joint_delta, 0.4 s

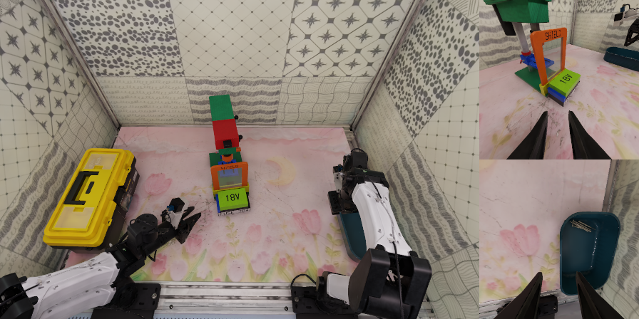R joints -11 75 60 -63 9 -15, 246 -376 144, 17 -19 -97, 4 -98 20, 50. L joints -40 50 6 26 1 2, 225 109 131, 71 -64 -30, -67 -74 0, 31. Camera -120 -50 883, 60 2 -80, 2 -100 0

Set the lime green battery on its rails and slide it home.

R505493496480509508501 L500500500500500500499
